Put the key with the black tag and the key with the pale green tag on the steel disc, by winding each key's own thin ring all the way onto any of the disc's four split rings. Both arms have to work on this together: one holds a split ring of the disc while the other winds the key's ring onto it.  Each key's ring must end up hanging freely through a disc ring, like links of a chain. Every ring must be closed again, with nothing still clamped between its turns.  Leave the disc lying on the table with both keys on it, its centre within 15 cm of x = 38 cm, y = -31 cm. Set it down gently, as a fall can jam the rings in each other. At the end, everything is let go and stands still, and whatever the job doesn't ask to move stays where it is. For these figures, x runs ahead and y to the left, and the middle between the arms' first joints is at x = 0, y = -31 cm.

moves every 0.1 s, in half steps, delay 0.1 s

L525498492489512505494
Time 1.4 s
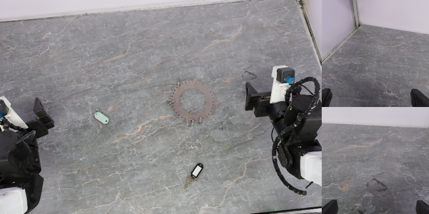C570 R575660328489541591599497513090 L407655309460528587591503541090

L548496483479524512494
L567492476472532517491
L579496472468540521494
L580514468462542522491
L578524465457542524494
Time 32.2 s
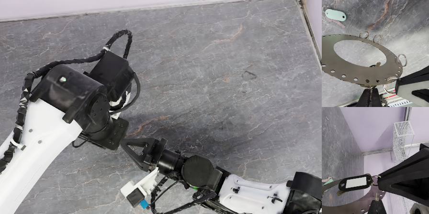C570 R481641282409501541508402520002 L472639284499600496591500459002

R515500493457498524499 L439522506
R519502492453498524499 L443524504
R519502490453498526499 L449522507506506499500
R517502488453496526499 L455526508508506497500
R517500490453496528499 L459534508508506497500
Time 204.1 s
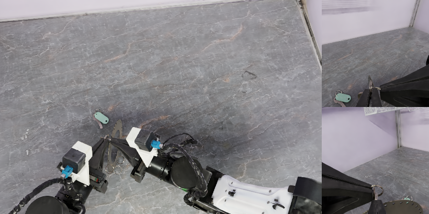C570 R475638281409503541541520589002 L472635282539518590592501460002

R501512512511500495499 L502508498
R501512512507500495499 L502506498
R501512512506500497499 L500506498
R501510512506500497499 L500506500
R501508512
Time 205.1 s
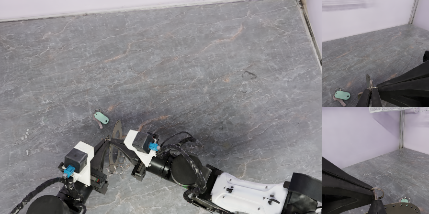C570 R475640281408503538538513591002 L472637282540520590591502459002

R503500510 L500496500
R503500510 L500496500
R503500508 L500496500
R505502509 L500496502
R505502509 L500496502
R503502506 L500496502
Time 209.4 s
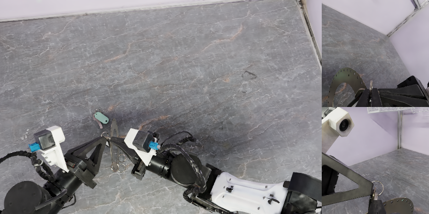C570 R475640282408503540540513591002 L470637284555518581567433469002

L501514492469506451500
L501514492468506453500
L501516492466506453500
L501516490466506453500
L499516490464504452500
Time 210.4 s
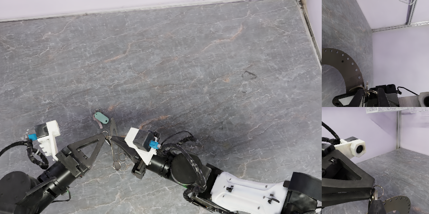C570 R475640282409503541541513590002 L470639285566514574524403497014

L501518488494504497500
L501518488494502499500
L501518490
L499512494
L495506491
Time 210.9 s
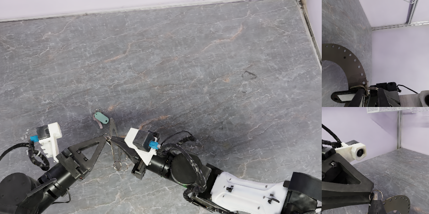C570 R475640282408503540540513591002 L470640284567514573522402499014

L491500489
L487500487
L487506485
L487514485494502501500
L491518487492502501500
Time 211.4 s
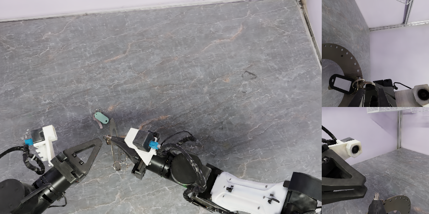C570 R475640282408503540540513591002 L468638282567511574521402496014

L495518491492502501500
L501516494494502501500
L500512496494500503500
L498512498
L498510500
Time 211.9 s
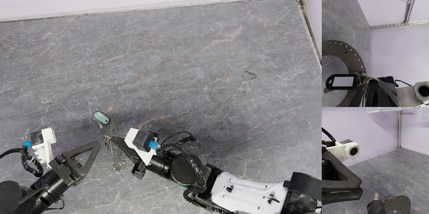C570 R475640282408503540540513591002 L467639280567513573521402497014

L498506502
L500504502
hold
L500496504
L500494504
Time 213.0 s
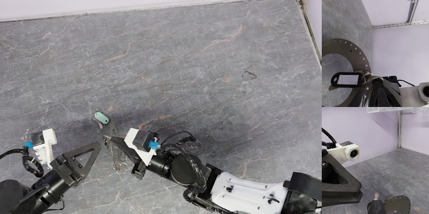C570 R475640282408503540540513591002 L467640280567515573522403500014

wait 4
L473498511501502508500
L444500523502502516500
L450502519500504516500
L473520509495514526500
L492532503493522535500
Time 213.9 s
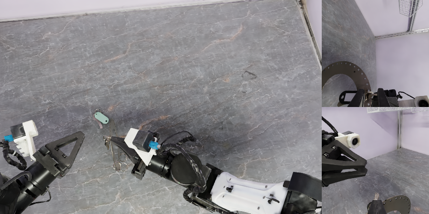C570 R475640282408503540540513591002 L458638286561517577529404498014

L487536511492522545500
L480540516491522549500
L483552514489526551500
L485558515487528551500
L486560515487530549500
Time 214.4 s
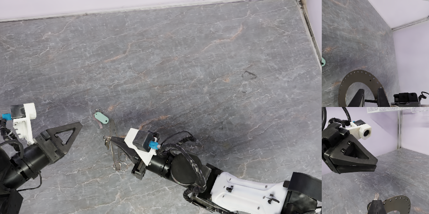C570 R475640282408503540540513591002 L454640292562536570555416495014

L484560517487532549500
L485560515487536547500
L486562515488538545500
L489562511486542543500
L489562507484544539500
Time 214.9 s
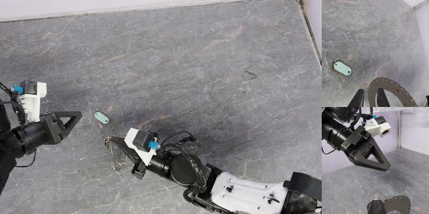C570 R475640282408503540540513591002 L451647301560557556575436485014

L489562505485548535500
L494562501483550530500
L496564500481554526500
L496564496482556522500
L499564494480558516500
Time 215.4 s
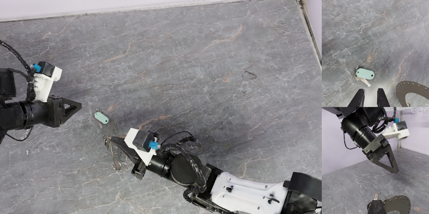C570 R475640282408503540540513591002 L447655310559572538581452465014

L499562490481558512500
L501558486479556506500
L504552478480552502500
L505544472480544498500
L507530465480532496500
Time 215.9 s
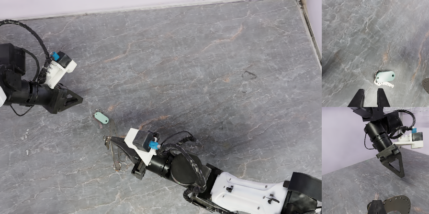C570 R475640282408503540540513591002 L445664318560578518570459442014

L510526463478526494500
L509524465479522492500
L509526471481520492500
L507528469479520490500
L507526469479520490500
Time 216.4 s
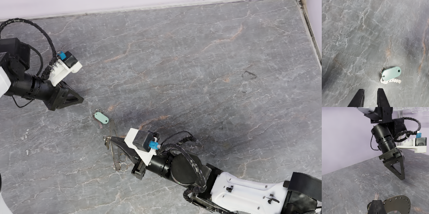C570 R475640282408503540540513591002 L445667319561579507561459432014

L509524473479518490500
L511520467479514490500
L512514463479508490500
L512510461479504492500
L512508463479502492500
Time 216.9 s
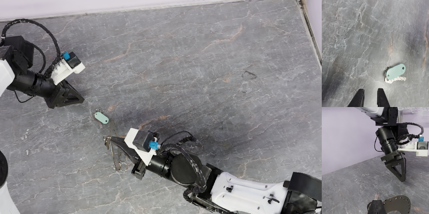C570 R475640282408503540540513591002 L444669320562578501554459427014

L511510465481500492500
L511510467481500492500
L511510469481500492500
L510508475485498492500
L508504483490498495500
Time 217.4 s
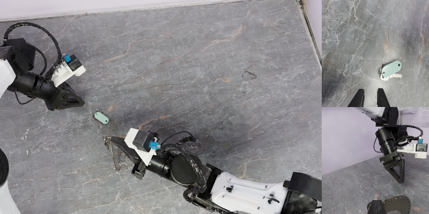C570 R475640282408503540540513591002 L445670318563578496553454429014

L507498491496498496500
L505496494
L502496498
L502494502
L500494502
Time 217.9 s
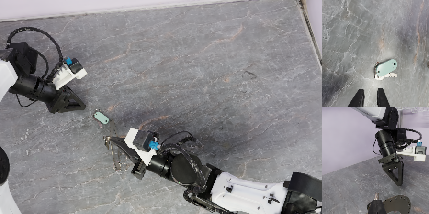C570 R475640282408503540540513591002 L446671316565576494552450430014

L500494504
L498496502
L500496502
L500496502
L500494504
L498494504
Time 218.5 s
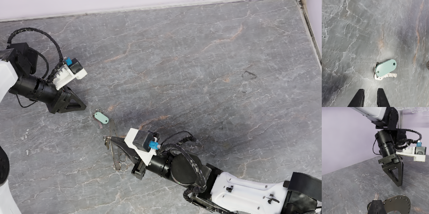C570 R475640282408503540540513591002 L446671315565576493552449431014

L498494504
L500494504
L500494504
L500494504
L498496504
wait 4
L508510501490502497500
L516520500482504494500
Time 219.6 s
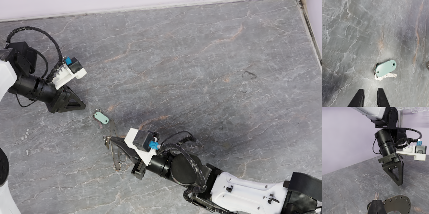C570 R475640282408503540540513591002 L446671316565576494552450431014

L522528498477504492495
L527544487469504491495
L526548476465504491500
L518536478471502491500
L516528481475500491500
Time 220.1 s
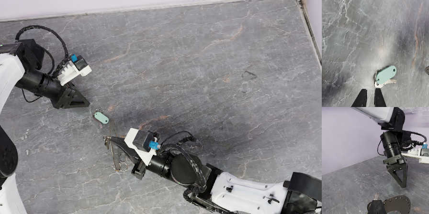C570 R475640282408503540540513591002 L449673317566574488549444433008

L516526479477500492500
L518530482475502493500
L520536480473502493500
L518534482475502493500
L512530479478500494500
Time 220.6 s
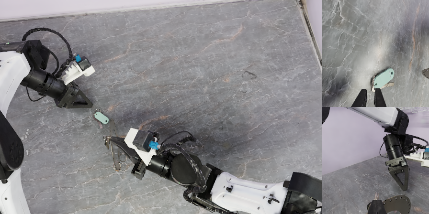C570 R475640282408503540540513591002 L451674317568571482548439437008

L508524483482500494500
L506520484484500496500
L506520484484500496500
L505522486484500496500
L505522486486500497500
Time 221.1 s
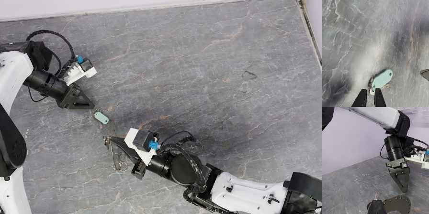C570 R475640282408503540540513591002 L452675316569570479547436439008

L503514490492500497500
L503502494
L502496498
hold
hold
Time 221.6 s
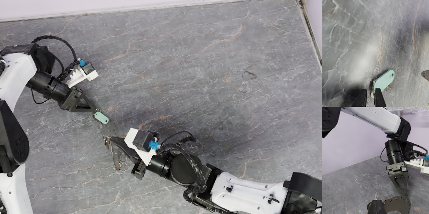C570 R475640282408503540540513591002 L452678315570568476546432443008

L502500496
L507504495
L509506495
L508504499
L506502505506500503500
L501500508508498503500
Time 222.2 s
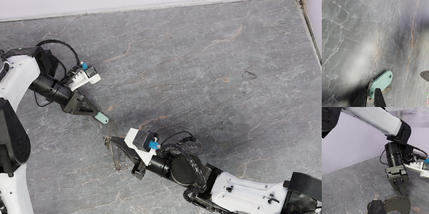C570 R475640282408503540540513591002 L454679312571566474545430445008

L499500508508500505500
L499500510510500505500
L497502510509500507500
L497502510509500507500
L497502510509502507500
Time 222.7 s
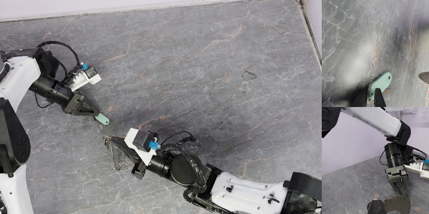C570 R475640282408503540540513591002 L454679312572565474544429446008

L495502510509502507500
L495500510507502507500
L493500507506500505500
L493500505
L494500501
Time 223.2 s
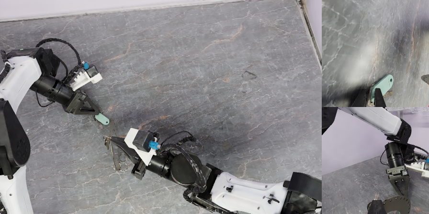C570 R475640282408503540540513591002 L455679313570567476546432443008

L494500499
L496500498
hold
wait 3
L498500498498502500495
L498498498498502500495
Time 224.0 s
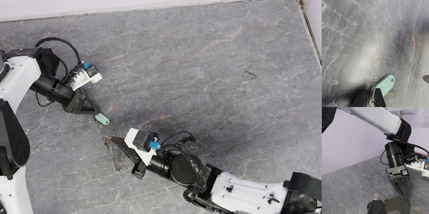C570 R475640282408503540540513591002 L454679313570568477546433442006

L500498498
hold
hold
L500498498498500500505
hold
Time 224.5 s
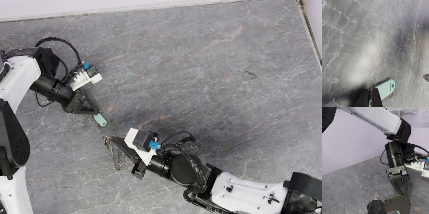C570 R475640282408503540540513591002 L454679313569568476546433441003

hold
L504498500
hold
hold
hold
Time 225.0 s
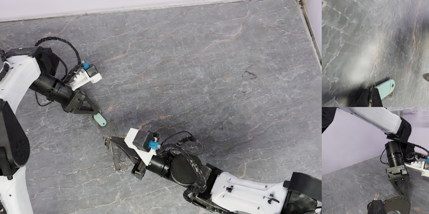C570 R475640282408503540540513591002 L454679313569569476546433441003

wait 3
L502500500503498510500
L502498500506496523500
L498498502513494533500
L495494508522494544500
L490492515528492547500
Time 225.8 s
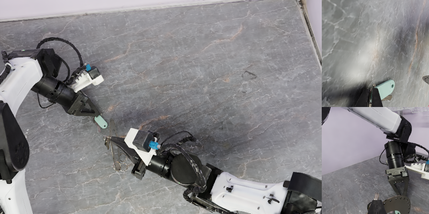C570 R475640282408503540540513591002 L455679311564573476552436444003

L488492521532486547500
L484494525534482546500
L483494527536480544500
L483494532538476540500
L485492535540474538500
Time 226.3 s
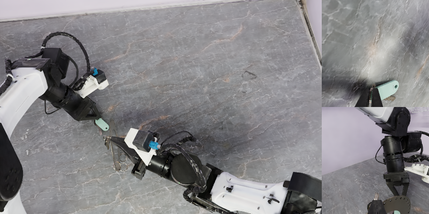C570 R475640282408503540540513591002 L455679309545588488568457441003

L484492537543472534500
L484492539545470533500
L484492539545468529500
L482492540546466527500
L482492538546464525500
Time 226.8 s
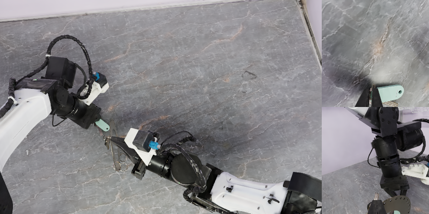C570 R475640282408503540540513591002 L455678308530595509581479446003

L482492538548462523500
L482492538540470518500
L482492538531478513500
L482494536521486510500
L483494528517490508500
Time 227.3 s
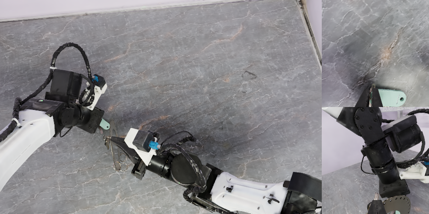C570 R475640282408503540540513591002 L455678310520594527589494455003

L486494525513492507500
L488494521514494505500
L490494517512494505500
L495494514510496503500
L495494508506498503500
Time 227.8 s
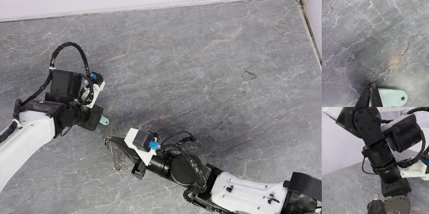C570 R475640282408503540540513591002 L453678312517593532591498458003

L498494504
L500494500
L502494500
L502496500
L504496500
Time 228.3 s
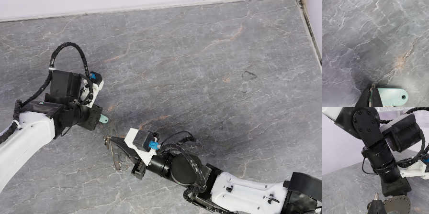C570 R475640282408503540540513591002 L453677313515593534591500459003

L504496500
L502496500
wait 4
L500502500
hold
L500502500500500500514
L500502500500500500507
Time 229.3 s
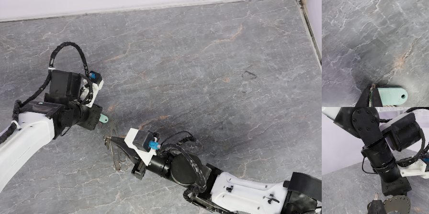C570 R475640282408503540540513591002 L453677313515593535591501459005

hold
hold
hold
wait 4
L502502500489500505500
L502502500479500508500
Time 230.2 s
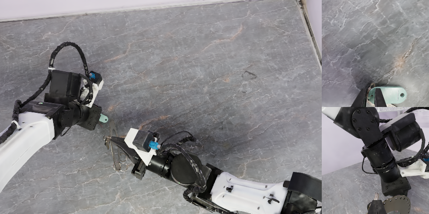C570 R475640282408503540540513591002 L453677313515593534591500459009

L504500500469500513500
L504508496462500516500
L500518482454500518500
L495522471452498519500
L493520469450498521500
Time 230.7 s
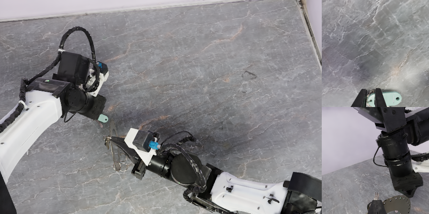C570 R475640282408503540540513591002 L455675317510597522591500458009

L493518467450498521500
L493516467460498516500
L490516463471498513500
L488514463477498510500
L490512475483498506500
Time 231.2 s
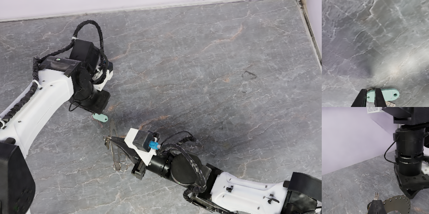C570 R475640282408503540540513591002 L455675316503600505591499458009

L494512483487498505500
L495512489489498505500
L497512492491498505500
L497510494496498504500
L498504496
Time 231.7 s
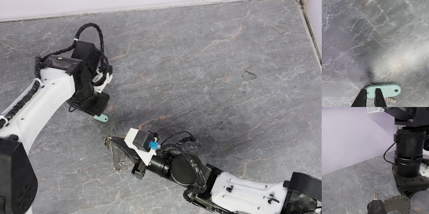C570 R475640282408503540540513591002 L454677314501600500591499459009

hold
hold
L498498498491504489500
L496496498484506476500
L494494499479510466500
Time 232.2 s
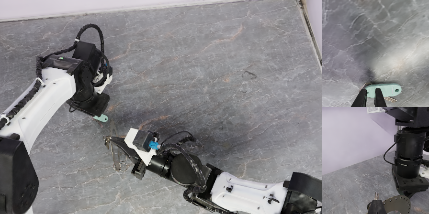C570 R475640282408503540540513591002 L454677313501600498591498459009

L490496497476510457500
L493496493476510453500
L501496488477510449500
L505496486479510446500
L507494489484508442500
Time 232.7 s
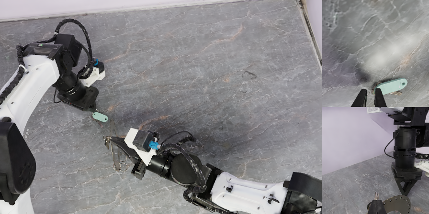C570 R475640282408503540540513591002 L450677315521597485587474458009

L507492491488506441500
L507490491490504441500
L509488495494502439500
L508486497498498440500
L508486499502496440500
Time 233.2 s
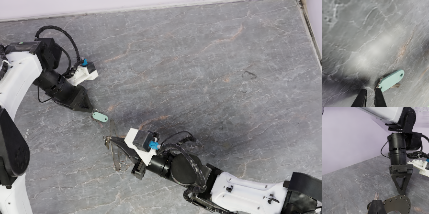C570 R475640282408503540540513591002 L448679314548585478576447461009

L508484501504492438500
L512484501505494452500
L514484499503496466500
L516484498504498476500
L514486497502500482500
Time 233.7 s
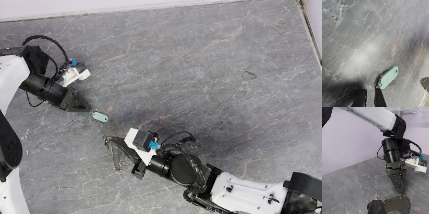C570 R475640282408503540540513591002 L448678315566572481563432463009

L513488495502500484500
L511490495499498486500
L508492497499498490500
L504496496499498492500
L500498496
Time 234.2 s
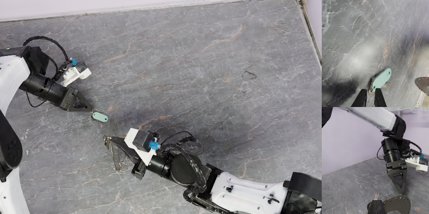C570 R475640282408503540540513591002 L450677315570569482559429462009

hold
hold
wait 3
L502504498
L506508499498502500500
L508510499496502500500
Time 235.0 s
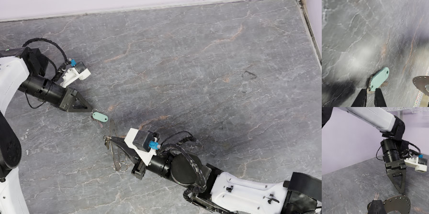C570 R475640282408503540540513591002 L450677314572567482558427463009

L512512499496502498500
L512510501
L510504503
L510500505
L510500503
